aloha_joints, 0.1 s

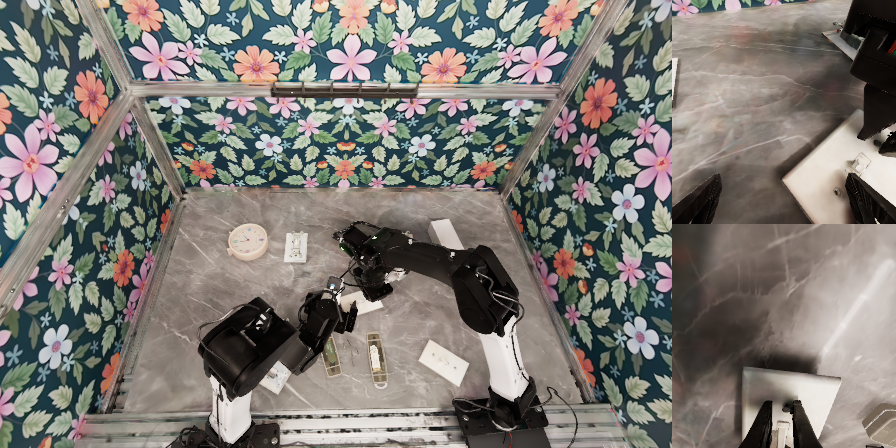R joints 39 124 93 -60 0 108, 316 -48 39, -1 0 -100, -93 -36 1, 15. L joints -47 108 28 50 -17 -12, 314 43 37, 78 -40 -48, -45 -89 2, 91. Camera -108 106 923, 61 -8 -79, -11 -99 2
[-0.823, 1.878, 0.489, 0.867, -0.302, -0.206, 0.99, 0.684, 2.162, 1.631, -1.041, 0.008, 1.881, 0.16]

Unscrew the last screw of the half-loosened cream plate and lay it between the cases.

[-0.826, 1.880, 0.482, 0.829, -0.312, -0.196, 1.00, 0.686, 2.171, 1.620, -1.040, 0.004, 1.874, 0.00]
